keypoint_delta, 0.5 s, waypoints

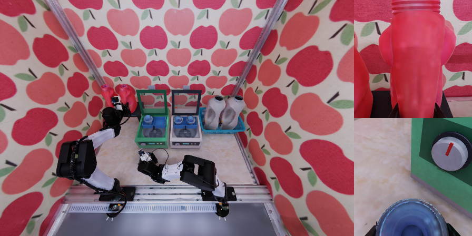R -223 737 256, -55 48 68, 77 -2 64, 66. L -383 531 575, 4 3 100, 100 -1 -4, 31. Camera 797, 0 77 64, 100 0 0

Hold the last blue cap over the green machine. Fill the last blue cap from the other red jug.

R508367523533499529469498476 L497457448515490490582471493
